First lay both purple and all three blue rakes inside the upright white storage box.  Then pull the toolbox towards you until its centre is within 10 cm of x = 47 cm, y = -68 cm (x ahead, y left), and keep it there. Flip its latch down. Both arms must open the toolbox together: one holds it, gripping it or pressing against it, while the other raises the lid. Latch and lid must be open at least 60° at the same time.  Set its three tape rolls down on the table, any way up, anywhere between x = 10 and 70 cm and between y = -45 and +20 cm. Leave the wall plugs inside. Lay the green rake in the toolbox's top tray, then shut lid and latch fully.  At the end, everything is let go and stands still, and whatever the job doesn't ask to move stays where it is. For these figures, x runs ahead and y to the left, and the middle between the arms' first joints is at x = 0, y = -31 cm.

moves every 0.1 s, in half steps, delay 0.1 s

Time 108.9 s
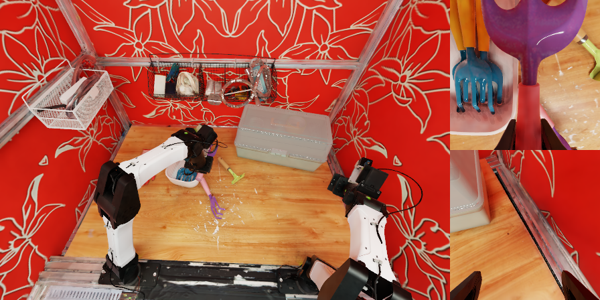C549 R613659351537566566587499451080 L474671375504597525598502479023

L429498531500494498490
L431500532500494498490
L450518524
L468534515
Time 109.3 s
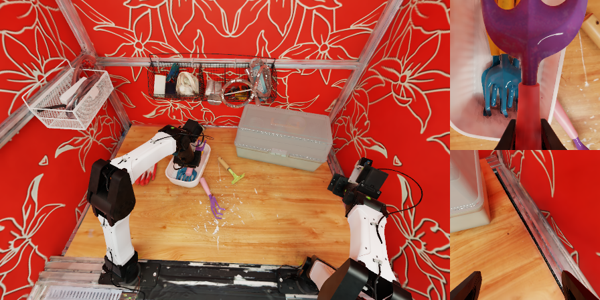C549 R613659351537566566587499451080 L463671381502597525599502486023

L488532506
L499530504503504497490
L505526507505504495490
L503530507503502495490
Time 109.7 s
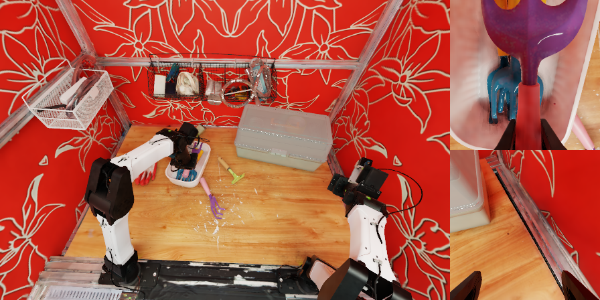C549 R613659351537566566587499451080 L459677382501597524599502487023

L503522507
L503518507
L503520507
L500522502
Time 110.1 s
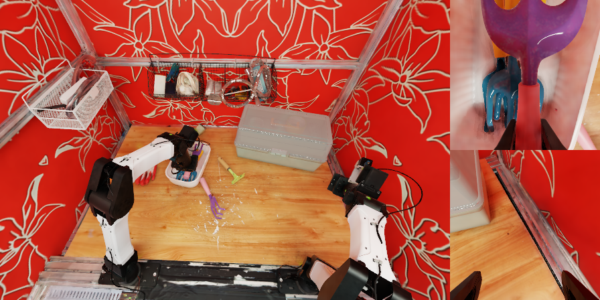C549 R613659351537566566587499451080 L459681382502597525599501486023

L500524502
L500526502
L500522502
L500518502500502498514
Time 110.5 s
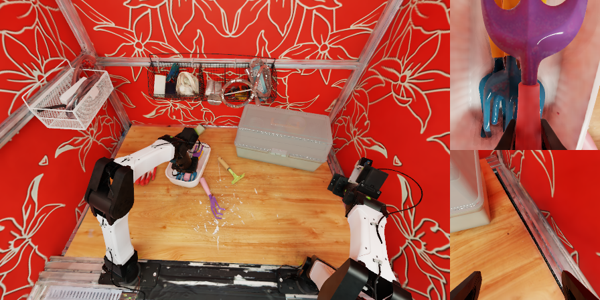C549 R613659351537566566587499451080 L459683382503597526599501486023

L500514502498502500512
L498514500498502500511
L498512500
L498512500
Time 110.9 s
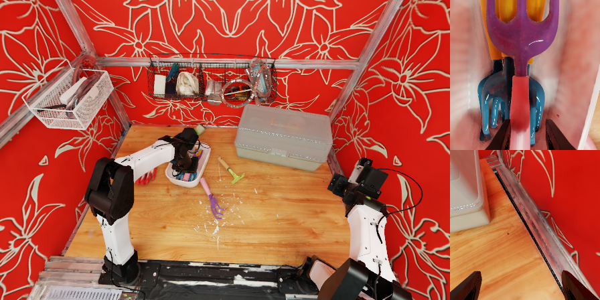C549 R613659351537566566587499451080 L459683382503596527599500486034

L498512498
L498512498
L497512495
L499512496
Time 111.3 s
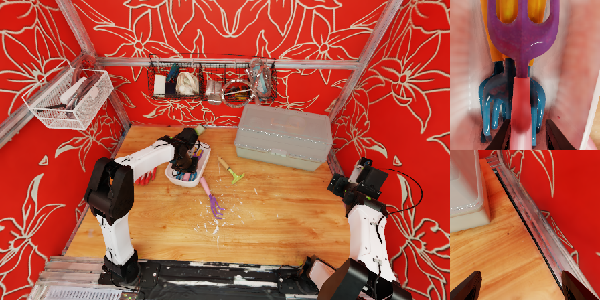C549 R613659351537566566587499451080 L459684383503596527599500486034

L499510496
L500508498
L500504500
hold
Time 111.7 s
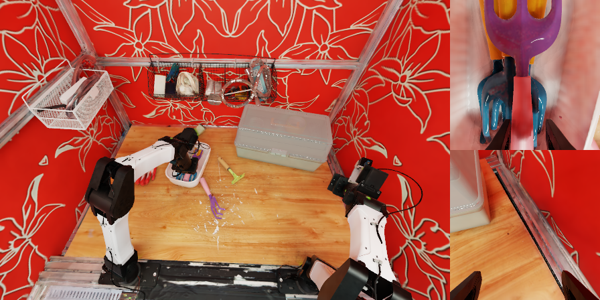C549 R613659351537566566587499451080 L459685382503596526599501486034

hold
hold
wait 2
R475502513502498500500 L500470500
R450504524502494500500 L500444500
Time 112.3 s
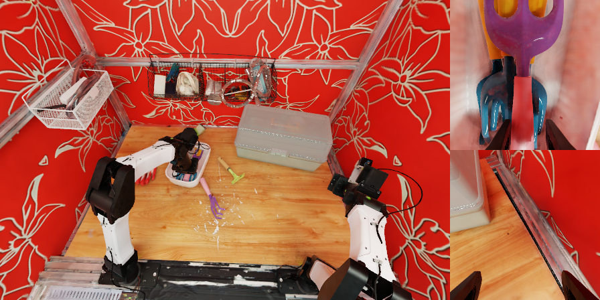C549 R613659351537566565587499451080 L459685382503597526599501486034

R427506533502490500500 L500418500
R425508534504492499500 L502400502
R429508531504496499500 L507410487500488500518
R434508530504500499500 L512422474498476500518
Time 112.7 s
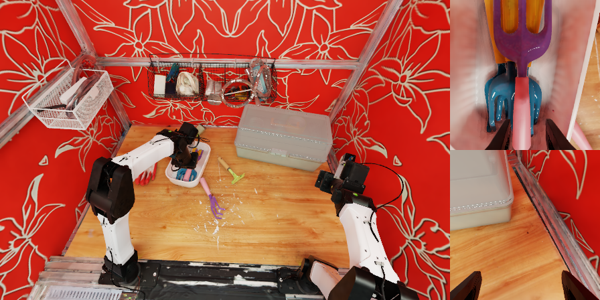C549 R601660357531566569591499460080 L460676384504596527599500486038

R435508533504500499500 L519452461498462502510
R437510533504500499500 L524472456500454502500
R437516533504500499500 L526486457502448502500
R437514535504500499500 L523490462503442503500
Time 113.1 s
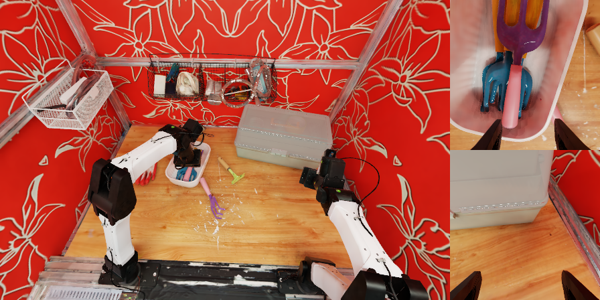C549 R587661363527564572594499466080 L464671380501597524600499500052

R437512535504500499500 L520496466503438503500
R438510537504500499500 L522502466503438505500
R438504539506500499500 L527516463503438505500
R435494545508500500500 L531526462503438505500
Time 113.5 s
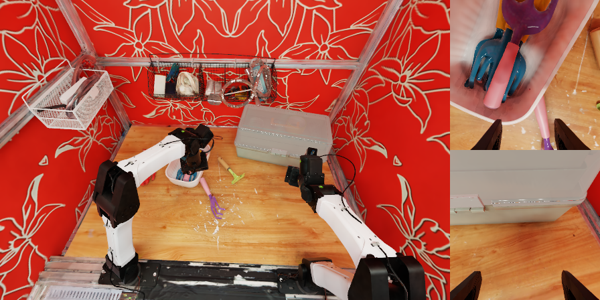C549 R575665367523565572596498471080 L469672374495597523597499526052

R434486549513500499500 L529538463503448505500
R433484551513500499500 L524548464503458507500
R459484538512502501500 L510538476505472507500
R465486537510502500500 L508540481505482507500
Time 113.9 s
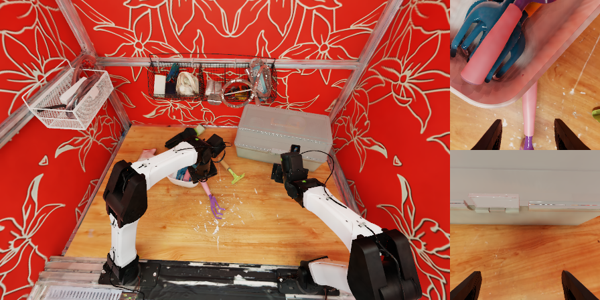C549 R563666373520564574597497476080 L476679368489597521589500546052

R469486538510502500500 L509538486507488506500
R464488541508502500500 L511538488507492506500
R470490532508500500500 L507530489505494505500
R491488531506502501500 L503514497505496505500
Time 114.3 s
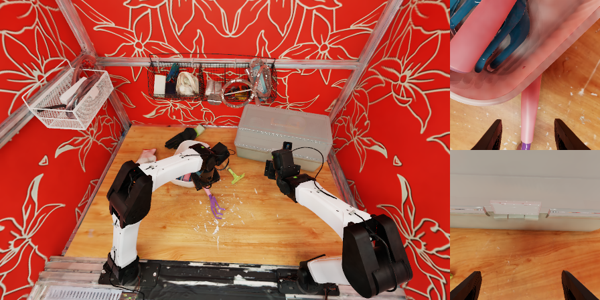C549 R557667377519563576597498478080 L478685365488597520587500550052

R505490532506504501500 L498502500505496505500
R509490535506504501500 L496498499505498507500
R507494532 L494500499503498507500
R506494530 L493500496503498507500
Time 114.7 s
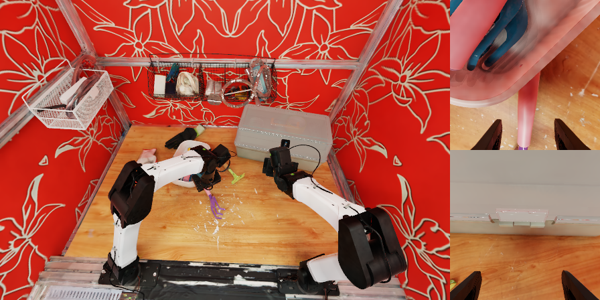C549 R557666380519562576597498477080 L478686365488597521586499551052

R503492531 L495500497503498507500
R503492531 L495500497
R502494527 L494500499
R500494520 L496500499
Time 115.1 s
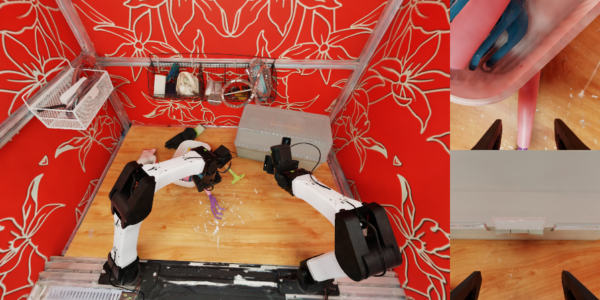C549 R558666383520562576597499476080 L478686366486596523586500552052

R496494516 L496500499
R497492514
R497494514
R497494514
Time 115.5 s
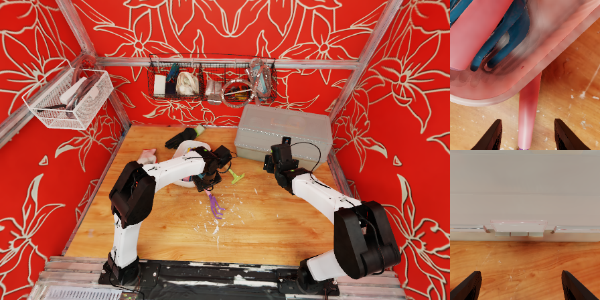C549 R558667384520561576597499476080 L478686366485596523586501552052

R497496512
R501496506
hold
hold
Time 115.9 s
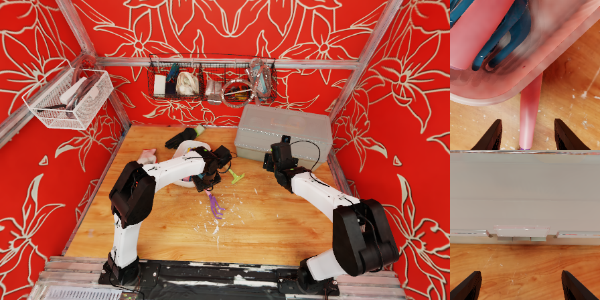C549 R558666386519561577597499477080 L478686365485596523586501552052

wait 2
L512520484500506498500
L520540468500510500500
L519558469500510500500
L520558482503508497500
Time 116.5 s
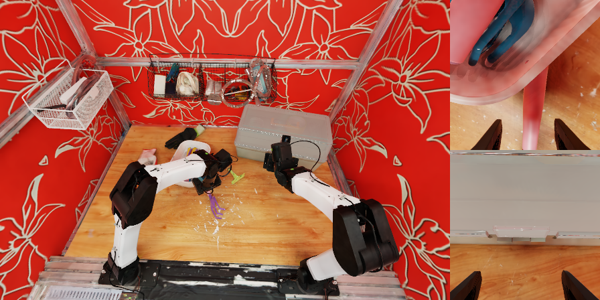C549 R558666386519561577597499477080 L478690362484596521587504550052

L514538501505502495500
L512522509506500493500
L510506508503500495460
L507502506503500495460
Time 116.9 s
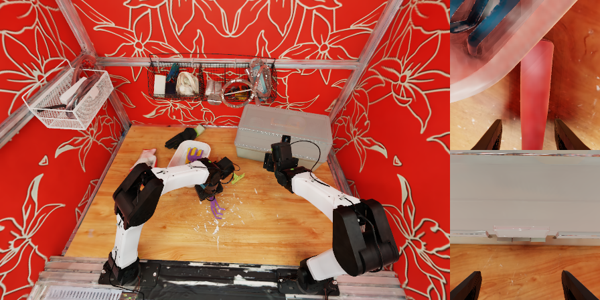C549 R558666386519561577597499477080 L480696360485596522588503547043

L503502503501500496467
L504502501500500498481
L502502498500500498481
L502502498500500498481
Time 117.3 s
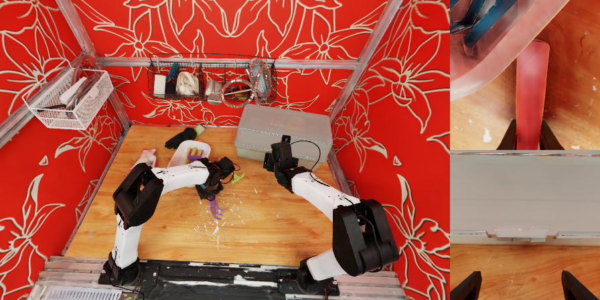C549 R558666386519561577597499477080 L480696361485596523588502547020

L515480495
L531460491
L537436492
L545418492
L529412488
L513414487495498505490
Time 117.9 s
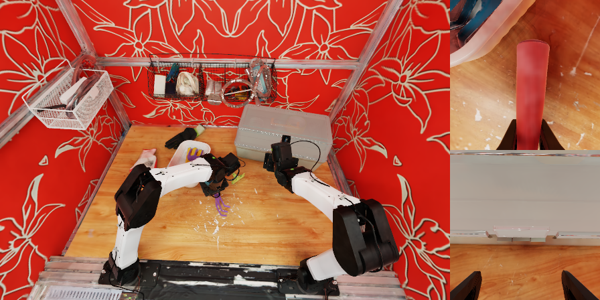C549 R558666386519561577597499477080 L487687361489596526588498547020

L504416484494498507490
L502416484494498507490
L496444481494500507490
L492470482494500509490
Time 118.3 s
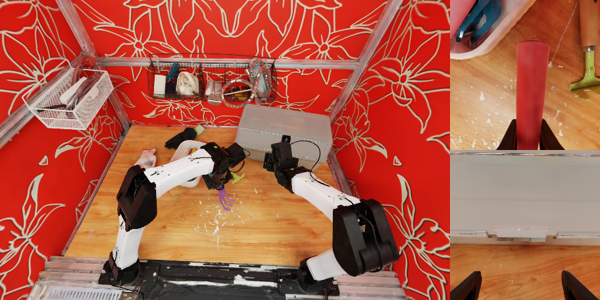C549 R558666386519561577597499477080 L490674361490596526588497548020

L487492483494500509490
L492492490497500505490
L497488495
L499488496
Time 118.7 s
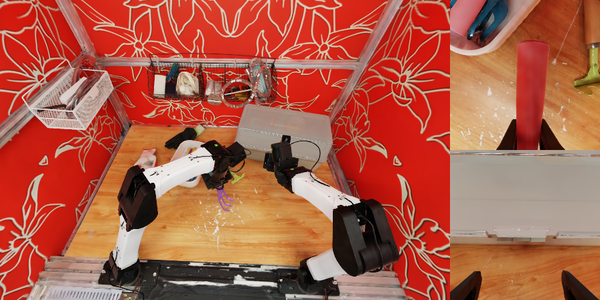C549 R558666386519561577597499477080 L489673359487596523588501548020

L500488498
L502490500
L502494500
hold
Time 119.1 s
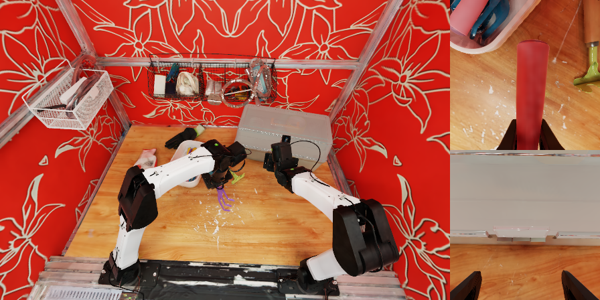C549 R558666386519561577597499477080 L489672359487596523588501547020

hold
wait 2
L482498525500508510490
L463496545497518522490
L449496562495526530490
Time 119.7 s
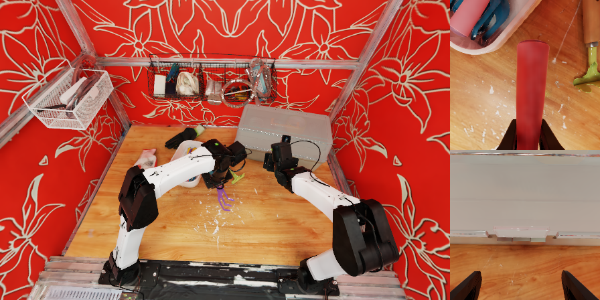C549 R558666386519561577597499477080 L489671360486596524589502546020

L433498569494532538490
L425498569493534541490
L426496565493538541490
L428494564492538543490
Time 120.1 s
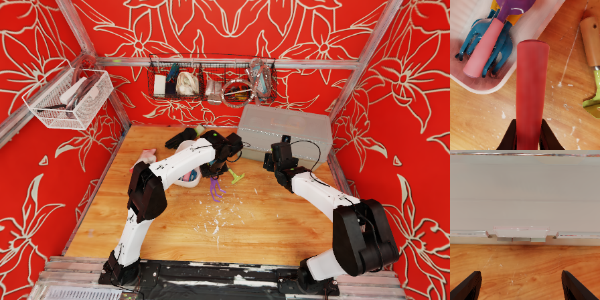C549 R558666386519561577597499477080 L482671371475593525593516535020

L428494566492538543490
L429492568492538543490
L427494568492538543490
L427492568492538543490
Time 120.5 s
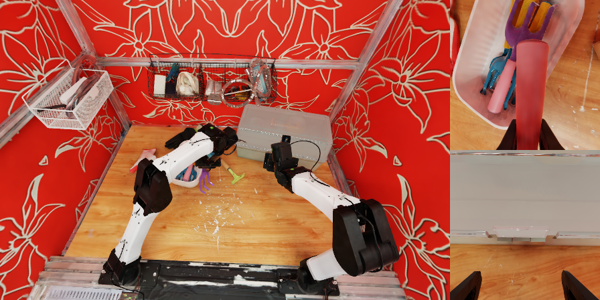C549 R558666386519561577597499477080 L473670381463588529593533519020

L429492570492538543490
L430490573492538543490
L432490573492538543490
L434492575492538543490
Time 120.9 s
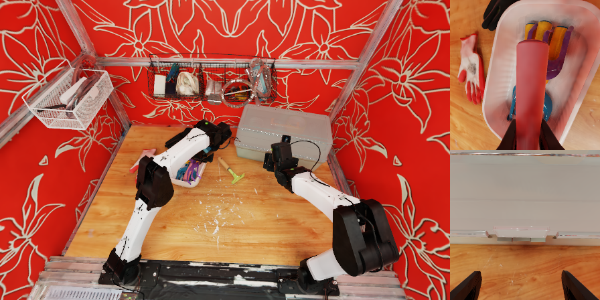C549 R558666386519561577597499477080 L464669391452581533586550502020

L437490580495538542490
L445506574498534536490
L454518568499528531490
L469522546499520522490
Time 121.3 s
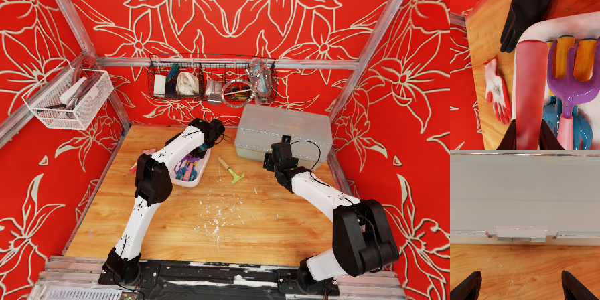C549 R558666386519561577597499477080 L456669400444574538576564487020

L484522533503512513490
L491528523505508507490
L492534517503504505490
L493526515
